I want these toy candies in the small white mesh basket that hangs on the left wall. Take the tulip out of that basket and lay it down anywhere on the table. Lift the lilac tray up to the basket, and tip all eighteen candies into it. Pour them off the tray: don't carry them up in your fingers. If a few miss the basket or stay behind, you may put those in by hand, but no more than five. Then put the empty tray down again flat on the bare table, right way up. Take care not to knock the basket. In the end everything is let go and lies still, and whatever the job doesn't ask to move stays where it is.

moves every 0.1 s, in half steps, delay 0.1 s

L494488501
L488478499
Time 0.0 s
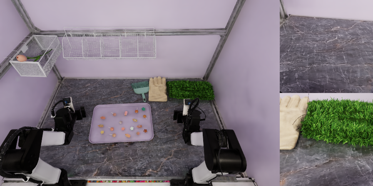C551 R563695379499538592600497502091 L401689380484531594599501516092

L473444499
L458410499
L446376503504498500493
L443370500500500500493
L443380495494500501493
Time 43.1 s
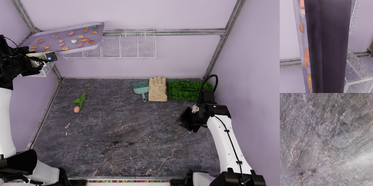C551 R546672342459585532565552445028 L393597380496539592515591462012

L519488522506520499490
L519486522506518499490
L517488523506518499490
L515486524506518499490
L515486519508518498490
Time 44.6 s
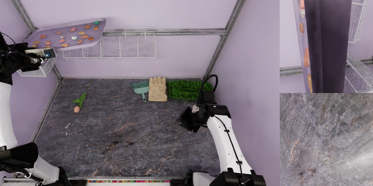C551 R546672342459585532565552445028 L393595384504536593513592464012

L502504499
L500506500
L499506498
L497506499
L497506499
L497506499
L499506498
hold
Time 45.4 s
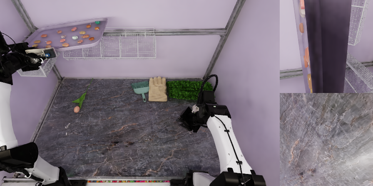C551 R546672342459585532565552445028 L394595385505535593513592464012

hold
L498494496
L498494496
L498494496
L498494496
L498494496
L500494496
L500494496
L501494497
L501494497
L501494497
L501494497
L501494497
L501496497
L500500500
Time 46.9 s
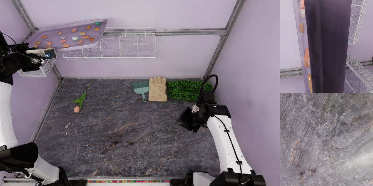C551 R546672342459585532565552445028 L394596385504536593513592463012

L498506505499500498490
L496512511
L493520519498500495490
L492526526497500493490
L490532531496500491490
L489538534496500491490
L489540534493500490490
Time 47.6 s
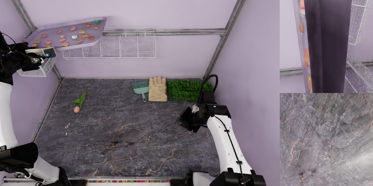C551 R546672342459585532565552445028 L394595385504535594514593465012

L489540534493500490490
L492534530493502490490
L493534532495502489490
L492534535493502490490
L492534535493502490490
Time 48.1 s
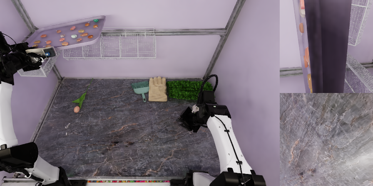C551 R546672342459585532565552445028 L393596387505534594517592465012

L492536535492502488490
L493532532493502490490
L493526527495502489490
L495520527496502491490
L493520527496502491490
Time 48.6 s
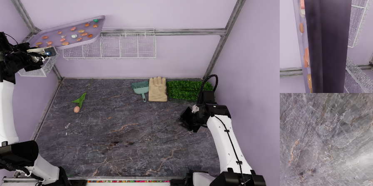C551 R546672342459585532565552445028 L393598388506536593521591464012

L493520527496502491490
L493522527495502489490
L495522527495502489490
L495522527495502489490
L495522527495502489490
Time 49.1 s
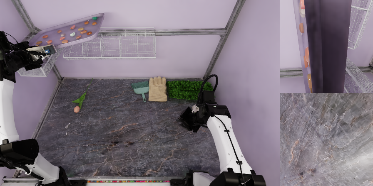C551 R546672342459585532565552445028 L392598390506535593524590464012

L494522525495502489490
L494524525495502489490
L492524526496502491490
L493524527496502491490
L494524529496502491490
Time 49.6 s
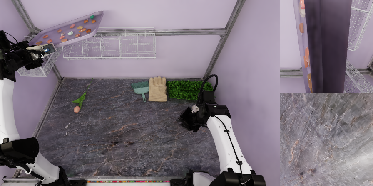C551 R546672342459585532565552445028 L392598391507535593527589464012

L494522529496502491490
L494520529496502491490
L493518527496502491490
L493520527496502491490
L494522525495502489490
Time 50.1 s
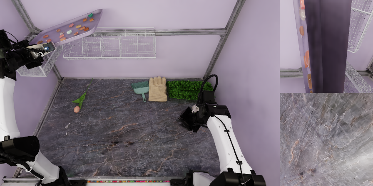C551 R546672342459585532565552445028 L392598392508535593529589465012

L492526526493502490490
L492526526493502490490
L492526526493502490490
L494530525493502490490
L493530523493504490490
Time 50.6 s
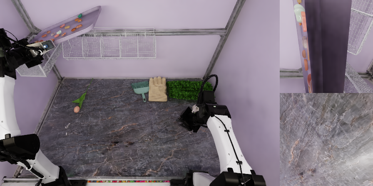C551 R546672342459585532565552445028 L391597394508534594533588465012

L493530523494504492490
L493530523492504493490
L494530525493502494490
L494530525493502494490
L494530520494502496490
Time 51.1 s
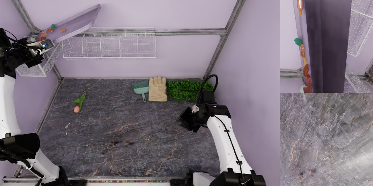C551 R546672342459585532565552445028 L391597394510534594535587465012

L495526518495502498490
L497518512
L499510507
L499506503
hold
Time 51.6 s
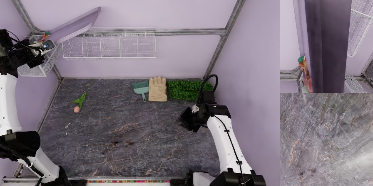C551 R546672342459585532565552445028 L391600396511536593536585462012

hold
hold
hold
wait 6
L499498498502500499490
L498498501504500494490
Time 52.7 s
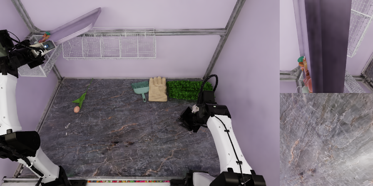C551 R546672342459585532565552445028 L391601397511536592536585462012

L497496499506500493490
L498488496510500489490
L501478493513500485490
L504466489519500483490
L505456487522500481490
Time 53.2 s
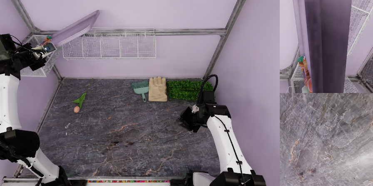C551 R546672342459585532565552445028 L388607399512537592540583461012

L505450487521500479490
L503446488521502479490
L502446490520502476490
L499452489516502473490
L500456487514502472490
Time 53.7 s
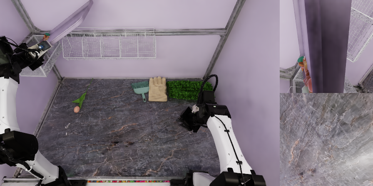C551 R546672342459585532565552445028 L387604400515528595550581469012

L500456487513502470490
L500458487511502471490
L500458487511502471490
L499456487510502469490
L497458488508502470490
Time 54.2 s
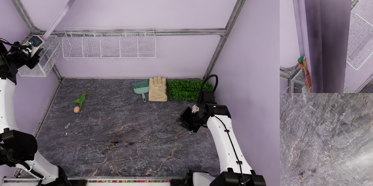C551 R546672342459585532565552445028 L384600400519520596563572472012

L495460489507504468490
L493462490506504469490
L492462493506504469490
L491464495506502469490
L488464499506502469490
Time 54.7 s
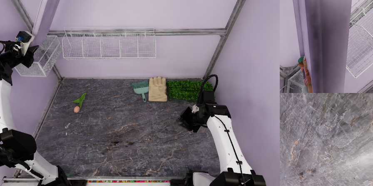C551 R546672342459585532565552445028 L382597398522515596574562473012

L487466501506502469490
L484470503505502467490
L482472504503502468490
L480474505503502468490
L477476504503502468490
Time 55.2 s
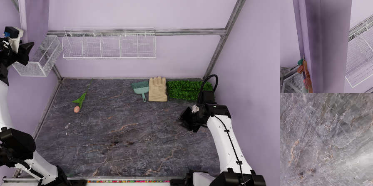C551 R546672342459585532565552445028 L379592397526507596585545474012

L477476504503502468490
L477476504502502471490
L476480505501502469490
L476482505501502469490
L474484505501500469490
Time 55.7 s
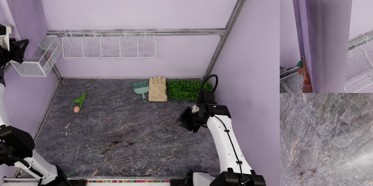C551 R546672342459585532565552445028 L375589397528501596591531473012

L473484504501500469490
L474490505500500471490
L474500510496500473490
L474512514494498477490
L475518518493496479490
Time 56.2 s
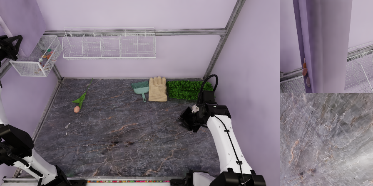C551 R546672342459585532565552445028 L372584395531493595594516470012

L477520517493496484490
L479520516492494486490
L482522515491494491490
L482522515492492493490
L494520511492492502490
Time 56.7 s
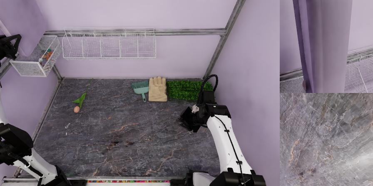C551 R546672342459585532565552445028 L372583396532491594594511469012

L505518506492490510490
L525514497492490521490
L541510488493488532490
L562500476493486543490
L576488463495486551490
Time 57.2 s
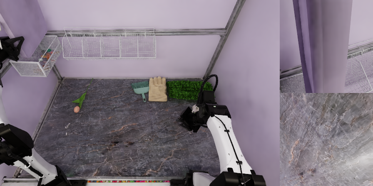C551 R546672342459585532565552445028 L374586396532496595593519470012

L580490453497486556490
L577496447496486559490
L570512442493486558490
L565534444491486557490
L538546463486486542490
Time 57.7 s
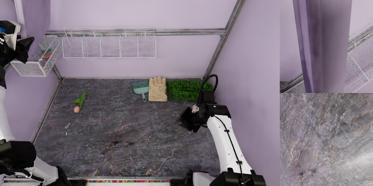C551 R546672342459585532565552445028 L391581387530502595582550473012

L531560466483484539490
L531566466483484539490
L526566470482484532490
L536560459484488536490
L541550450489488543490
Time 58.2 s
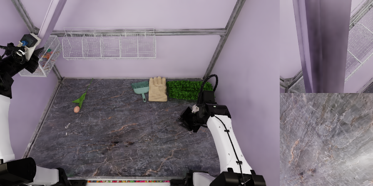C551 R546672342459585532565552445028 L400587380525511596570567474012

L530544455488488536490
L530542455488490536490
L520540462489488534490
L517548466488486532490
L513548474487488526490
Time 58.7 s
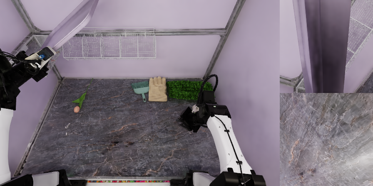C551 R546672342459585532565552445028 L410592371520517596552581474012

L507540477488488523490
L502532479491488519490
L502528481490490518490
L502526481491492515490
L502522481492492512490
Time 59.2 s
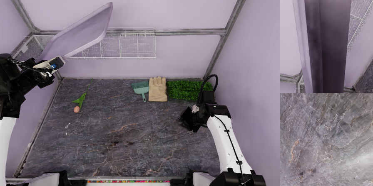C551 R546672342459585532565552445028 L413597367516522596542587473012

L500522485493492510490
L501522484493494510490
L504520485492494510490
L503518488493494508490
L501516488494494505490
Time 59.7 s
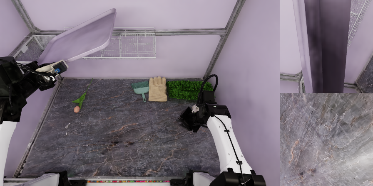C551 R546672342459585532565552445028 L415598365514524596537589473012

L496514491493494503490
L494512492495494502490
L497510493495494502490
L497510493495494502490
L498510495496496500490
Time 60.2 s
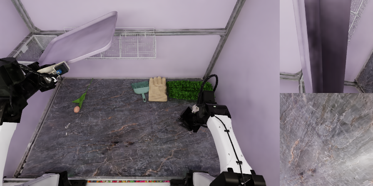C551 R546672342459585532565552445028 L415599365512525596536589472012

L498506495
hold
hold
hold
hold
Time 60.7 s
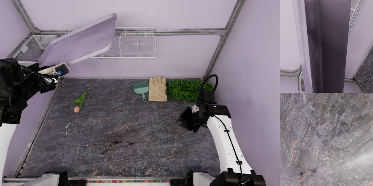C551 R546672342459585532565552445028 L415600364510527596536589471012

hold
hold
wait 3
L504510498500500504490
L506520495499500507490
L514544487498500514490
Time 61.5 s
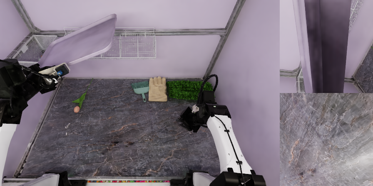C551 R546672342459585532565552445028 L415602363511528595536588470012

L516558482499500522490
L510544484503500521490
L507542486505498524490
L506540489509496524490
L509548485507496525490
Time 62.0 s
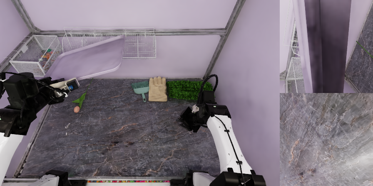C551 R546672342459585532565552445028 L419616359510535593527589464012

L512556483506496523490
L512554488507496521490
L509548491510494517490
L510546493510492513490
L512546492511492510490
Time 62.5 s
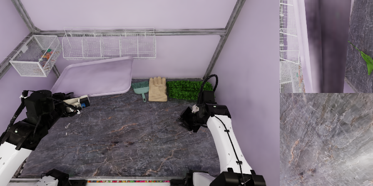C551 R546672342459585532565552445028 L425633354508539592514591461012

L513538494512492508490
L513542494511492506490
L513544494511490504490
L512538497512488501490
L513542494510488502490
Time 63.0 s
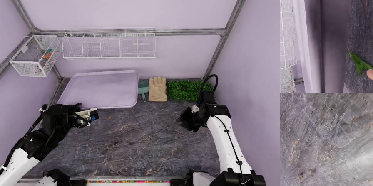C551 R546672342459585532565552445028 L429646351507539592508591460012

L513546494511488499490
L511540495511488499490
L510544493511486499490
L513546494511486499490
L512542497511486499490
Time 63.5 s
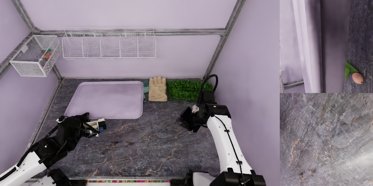C551 R546672342459585532565552445028 L435662346506540591503591460012

L512550497509486500490
L512554497509484500490
L509550496509484500490
L511552495509486500490
L511552495509484500490
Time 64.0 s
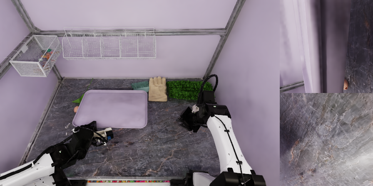C551 R546672342459585532565552445028 L441677343505541591500591459012

L509546496510484498490
L509552496508484498490
L507556497508484498490
L501536502508484498490
L496536502505484498490
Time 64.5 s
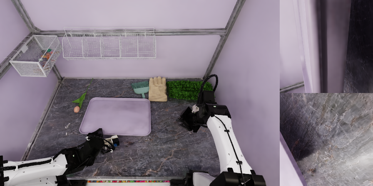C551 R546672342459585532565552445028 L446692340504543590498590458012

L494532505507484497490
L492522506507484497490
L488530503504488500490
L486526504503488501490
L487526506503488501490
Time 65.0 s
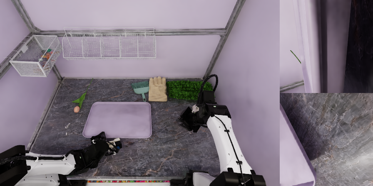C551 R546672342459585532565552445028 L448699340503544590500590456012

L486526504502490504490
L486524504502490504490
L486520504502492504490
L486516504502492504490
L486514502500492504490
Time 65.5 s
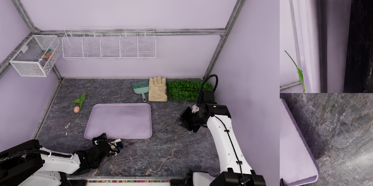C551 R546672342459585532565552445028 L448704340502545589502589455012

L484516503500492504490
L483518501499492507490
L483520501499492507490
L483516501499492507490
L481514502499492507490
